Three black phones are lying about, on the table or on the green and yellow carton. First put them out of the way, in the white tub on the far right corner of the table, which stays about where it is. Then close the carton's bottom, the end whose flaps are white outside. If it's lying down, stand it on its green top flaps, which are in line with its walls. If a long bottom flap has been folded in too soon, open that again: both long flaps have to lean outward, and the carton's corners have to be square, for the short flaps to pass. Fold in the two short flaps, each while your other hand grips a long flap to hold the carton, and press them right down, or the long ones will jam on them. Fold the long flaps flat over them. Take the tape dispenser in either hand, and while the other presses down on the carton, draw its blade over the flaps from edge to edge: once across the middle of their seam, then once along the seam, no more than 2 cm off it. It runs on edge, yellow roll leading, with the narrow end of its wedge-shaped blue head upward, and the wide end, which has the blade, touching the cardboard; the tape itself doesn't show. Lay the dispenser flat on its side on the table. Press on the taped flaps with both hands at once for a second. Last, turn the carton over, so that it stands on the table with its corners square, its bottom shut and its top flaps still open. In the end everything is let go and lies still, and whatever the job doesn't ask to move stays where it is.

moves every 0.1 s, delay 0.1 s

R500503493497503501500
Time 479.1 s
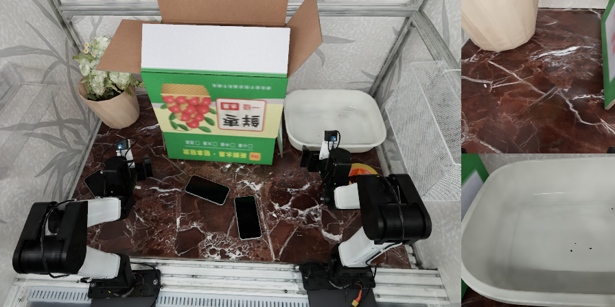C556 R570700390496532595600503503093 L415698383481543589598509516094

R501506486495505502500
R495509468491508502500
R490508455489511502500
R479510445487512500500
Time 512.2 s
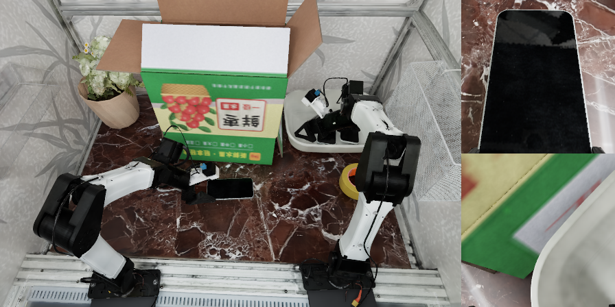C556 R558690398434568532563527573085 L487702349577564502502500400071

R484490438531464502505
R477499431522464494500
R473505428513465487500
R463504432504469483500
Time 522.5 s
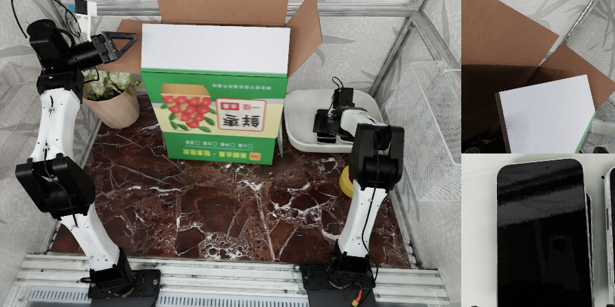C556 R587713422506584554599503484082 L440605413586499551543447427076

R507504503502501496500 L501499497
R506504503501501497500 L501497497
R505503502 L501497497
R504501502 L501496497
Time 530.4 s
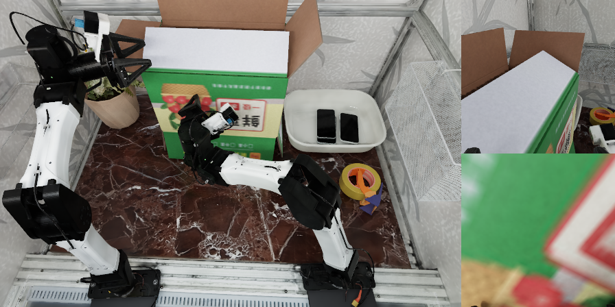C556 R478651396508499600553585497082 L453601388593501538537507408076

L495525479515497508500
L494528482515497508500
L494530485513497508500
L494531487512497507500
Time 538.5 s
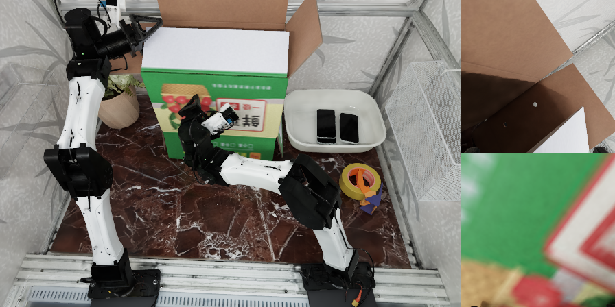C556 R478651396508499600553585497082 L453607428584500555536424446076

L503492487505504505500
L503490482509506508500
L503492477513508510500
L502490473517509512500
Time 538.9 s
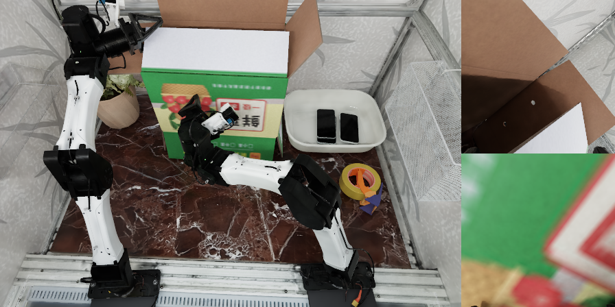C556 R478651396508499600553585497082 L454605426585500552537428441076

L502488468520509513500
L501485462522509514500
L500480456525509514500
L498475453528509514500
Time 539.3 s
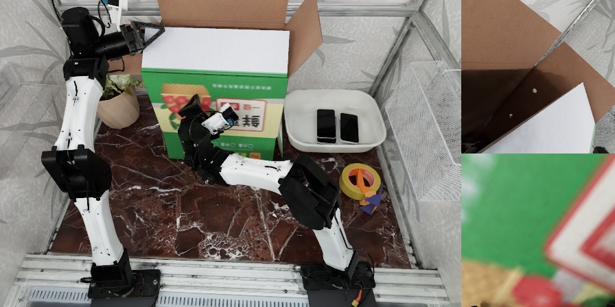C556 R478651396508499600553585497082 L455606421589502546538441429076

L498475450531508514500
L499476449533508515500
L499479449534507515500
L499481449535507515500
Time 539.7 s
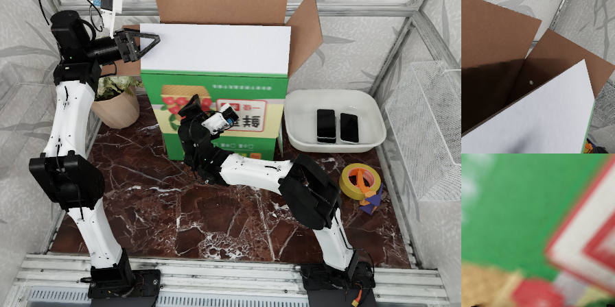C556 R478651396508499600553585497082 L454604411591502541539463416076

L498487449533506514500
L498491450531505514500
L498495452528503513500
L499497453525501512500
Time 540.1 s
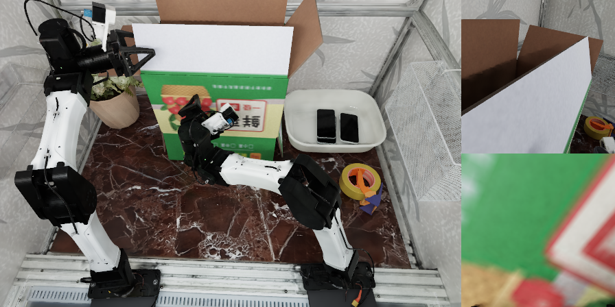C556 R478651396508499600553585497082 L453604400592502539539491408076

L500502454522500511500
L500506456521500510500
L500511459520500510500
L500515462518499509500
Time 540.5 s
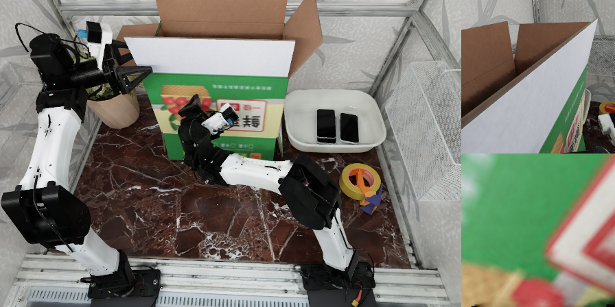C556 R478651396508499600553585497082 L452607389591502541540513409076

L500518465516499509500
L499520468514499508500
L499517475510500506500
L500514480506500504500
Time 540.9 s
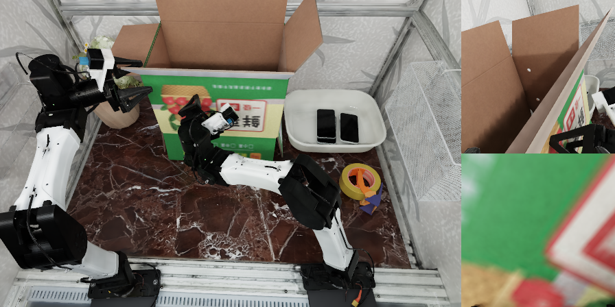C556 R478651396508499600553585497082 L451613381590502543541529413076

L500509485503501502500
L500506487
L500503488
L500503489
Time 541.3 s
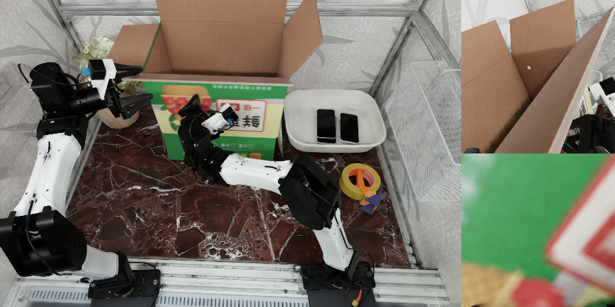C556 R478651396508499600553585497082 L451615379590502544540534415076

L500503489
L500502490
L501501493
L501502496
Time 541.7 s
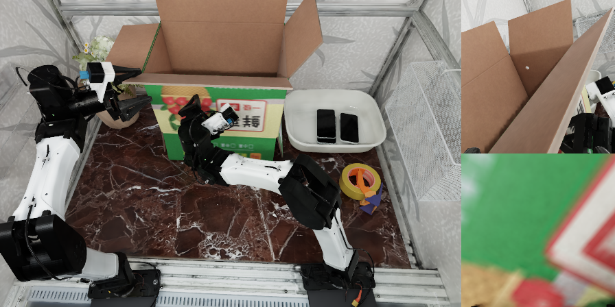C556 R478651396508499600553585497082 L451615377590502543540535415076

L500503499
L500503501
L500502501
L500502501
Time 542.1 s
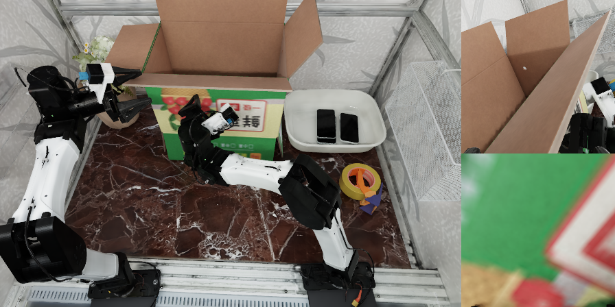C556 R478651396508499600553585497082 L451615376590502543539534415076

L500502501
hold
hold
hold
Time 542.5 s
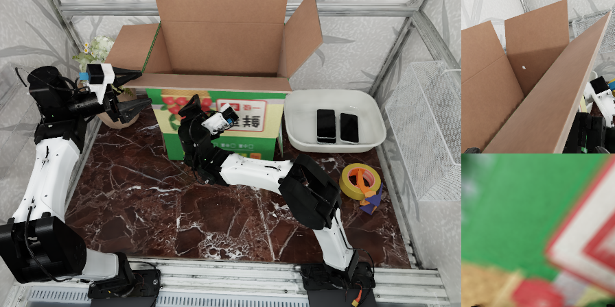C556 R478651396508499600553585497082 L451616376591502542539534414076

hold
R501500497500501500500 L497500500500501500500
R502500493500502501500 L494500498500502500500
R505501484499501502500 L484500498
R508501476499501504500 L474499500
R518501469496498507500 L465503506496496498500
R527501467494495510500 L460507512492492496500
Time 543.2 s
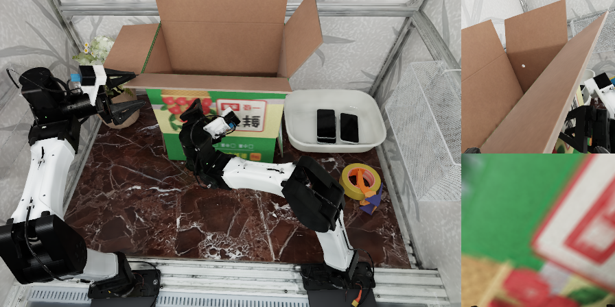C556 R479652392507500600552585496082 L446616375591503542539532414076

R544504472490492513500 L463515516485486492500
R551506478487489516500 L467523518479481488500
R554510483483486518500 L475532518472480483500
R556514488480485518500 L479532516469479480500
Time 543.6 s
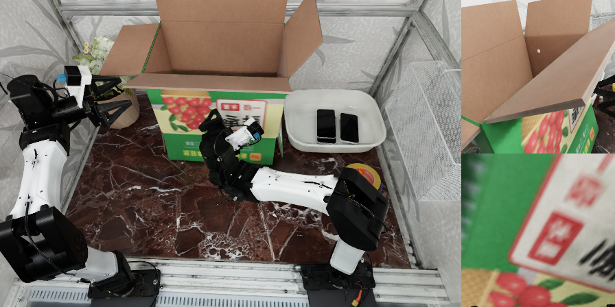C556 R494651381498509600542591493082 L436622379585504552551515415076

R556517489477484520500 L484522514471482477504
R553519487475483521500 L486515515473484475500
R551519487473483522505 L485511520476484472506
R548520487472483523505 L484509524479484471500
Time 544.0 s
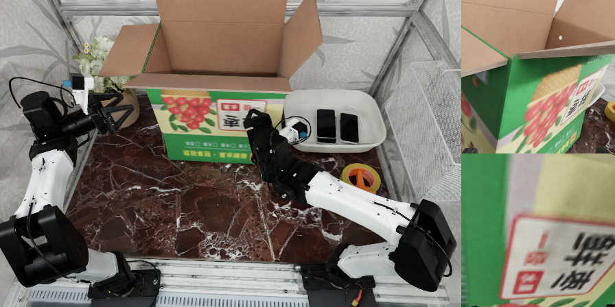C556 R518649378484523596521596481083 L432634384577508563562473427080

R542522492469483523505 L480511529482484468506
R536524496465482522500 L476514534484483465505
R525523507462480519500 L474518539485483462506
R517513516463477519500 L475517540486482461500
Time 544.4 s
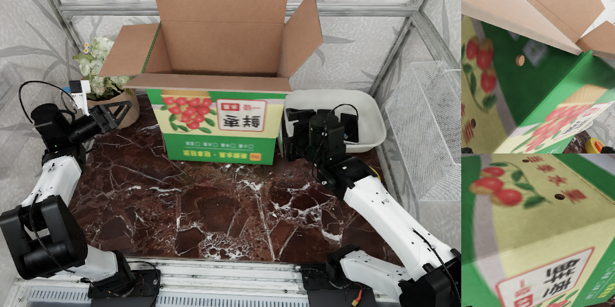C556 R540652379470541586500590457089 L426642391569504573558437448087

R505506529465474521500 L481511543488483460505
R499506535467472521500 L487507545490484460500
R492506541471471523505 L497506549492486461500
R490504543475472525505 L504506551494486462500
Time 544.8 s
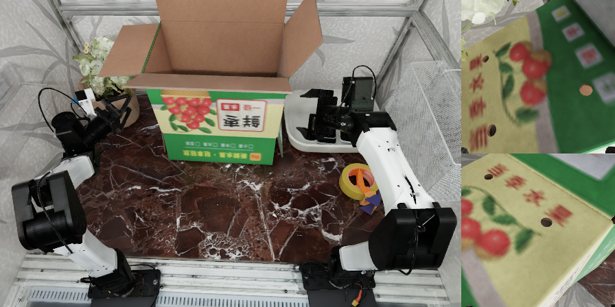C556 R549653394449558563492571430089 L422653404557498582535410474092

R488505543480476525500 L510500547498489469500
R487507542483479525500 L513493542502490475500
R487510534487484521500 L509486530506493484500
R488511529490488517500 L507484520507495490500
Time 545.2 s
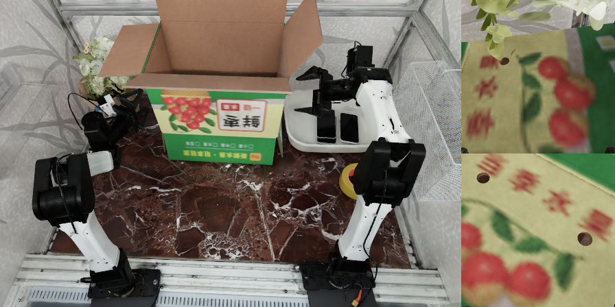C556 R548655413425553541494556417092 L428662417550495587508401490092

R493511518493492511500 L501483512507496495500
R496509514496495506500 L500483508508497498500
R498508507497497504500 L499484507508498500500
R499508504497498503500 L499484507508498500500
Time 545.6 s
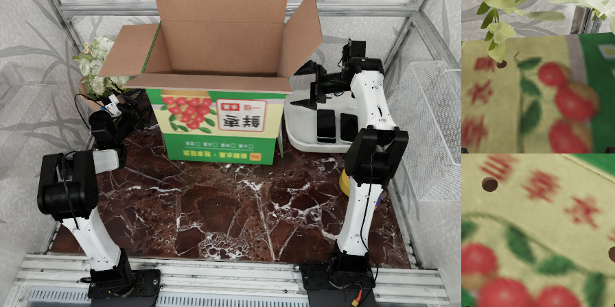C556 R547656420418547534495552415093 L429662419547493588503400490092

R500509502497498503500 L499486507507498500500
R500509503498498502500 L499486507507498500500
R500509504498498502500 L500486507507499500500
R500510505 L500488505506499500500
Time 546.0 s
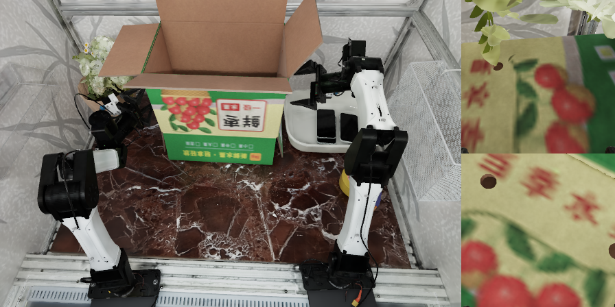C556 R546656419418546533495551414093 L429661420547491588503401488092

R500510504 L500491503504499500500
R501508501 L499496501
hold
R500497500
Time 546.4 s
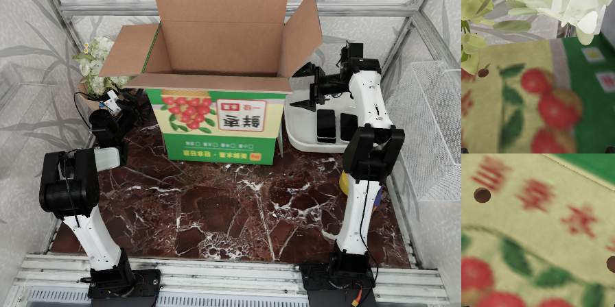C556 R546659421417546531495549413093 L429658421546487588503401484092

R500497500
R500498500
hold
hold
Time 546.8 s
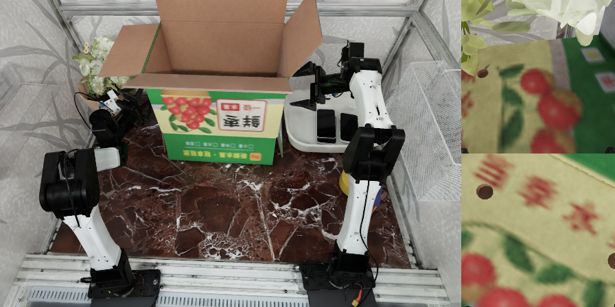C556 R547658421416545531495550413093 L429658421546487588503401484092

hold
R497500502501501500500 L505502503499503500500
R493500504 L510502505499505500500
R485499504 L519503511498509500500
R479497503 L527505513498513500500
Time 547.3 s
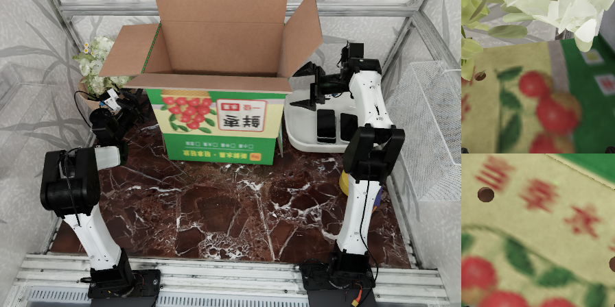C556 R547659421416545531494550413093 L430657422547486587502401483092

R472496499501500500500 L533505512498516501500
R468493494501498501500 L536506508498517501500
R470484489502496503500 L540506497498519502500
R471476486504494505500 L545505488498521503500
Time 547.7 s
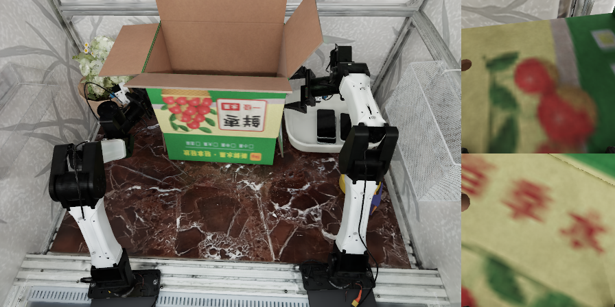C556 R540662422415545529495547412093 L437657427556486582501402482092

R464474481504491506500 L557506480498525503500
R456472477504488508500 L568506475498530504500
R453472475503487508500 L572507473497531504500
R450472472502486509500 L577508472497532504500
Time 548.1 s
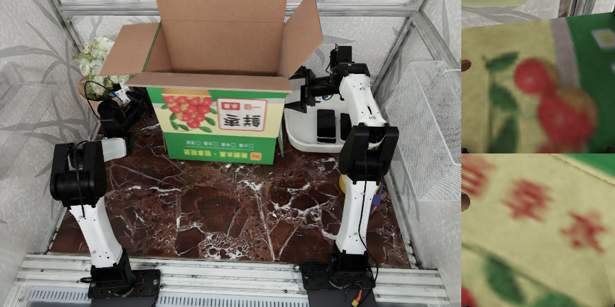C556 R540662422415545529494547412093 L437657428556486581501402482092

R450459471503486509500 L576493471499533504500
R450447470504486510500 L575478470502533505500
R450440471506486510500 L575471467504534505500
R449439474509485511500 L574465463507535507500
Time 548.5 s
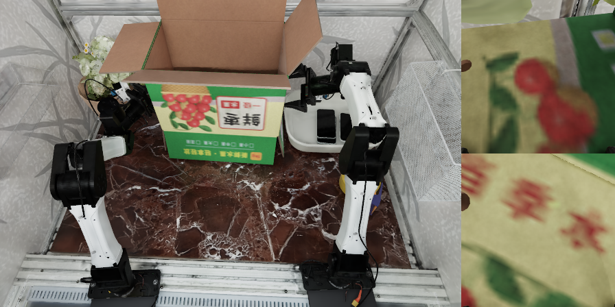C556 R540659421416545529494546411093 L437656429556486581499401484092

R449449472510485511500 L573469454509537509500
R448459469509484511500 L571472446510539511500
R447465460507484511500 L566475436510541513500
R446462452508484511500 L562475427511542512500
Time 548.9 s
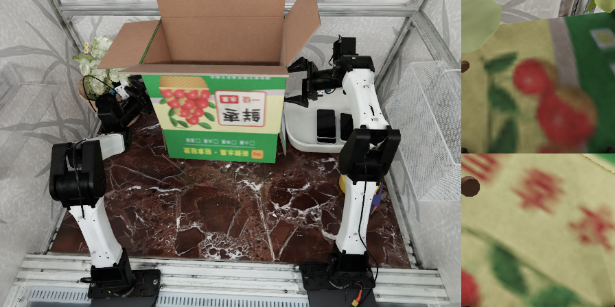C556 R540655421416545531494549413093 L437655429559488580498401486092

R446458443508484511500 L557474419511542512500
R446457439509484511500 L553476416511542511500
R449458436509484511500 L550477413511540512500
R452461435509484510500 L548479412511538512500
